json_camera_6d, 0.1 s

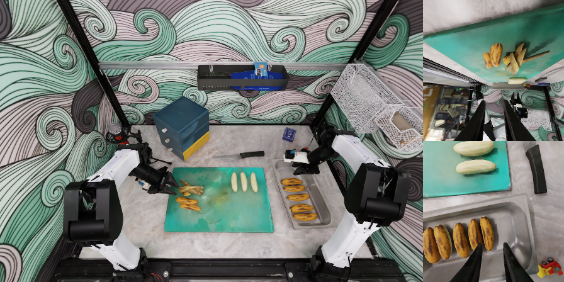R 372 126 808, -38 54 75, 13 -77 62, 34. L -147 193 725, 67 57 47, 18 -75 64, 28. Camera 799, 0 -65 -76
{"right": {"position": [0.372, 0.126, 0.808], "rotation": [-0.914, -0.336, -0.227, 0.130, -0.773, 0.621], "gripper": 0.034}, "left": {"position": [-0.147, 0.193, 0.725], "rotation": [-0.719, 0.347, 0.602, 0.179, -0.745, 0.642], "gripper": 0.028}}

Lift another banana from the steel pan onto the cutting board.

{"right": {"position": [0.372, 0.132, 0.799], "rotation": [-0.888, -0.295, -0.353, -0.010, -0.754, 0.657], "gripper": 0.034}, "left": {"position": [-0.146, 0.193, 0.725], "rotation": [-0.719, 0.346, 0.602, 0.179, -0.745, 0.642], "gripper": 0.029}}
